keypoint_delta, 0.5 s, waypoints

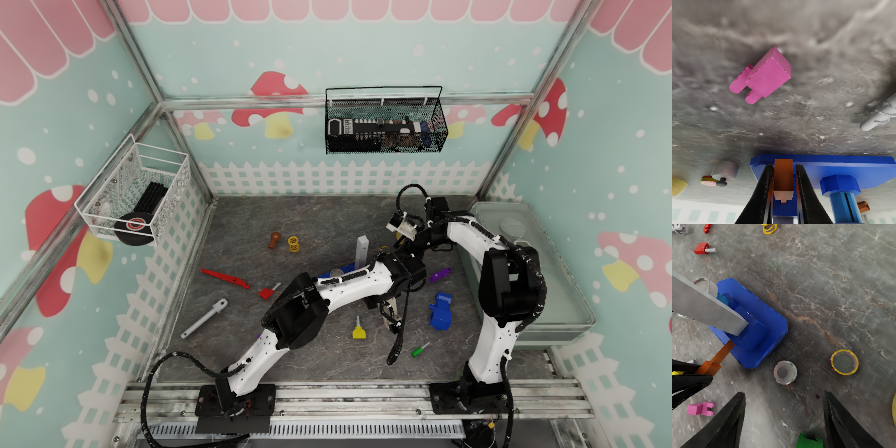R 193 778 512, -67 73 9, 40 25 88, 59. L 118 834 384, -11 96 27, -91 1 -41, 14. Camera 883, 0 78 63, 100 0 0

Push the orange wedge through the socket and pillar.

R500500500498499495502503503 L498501506512500504487501493
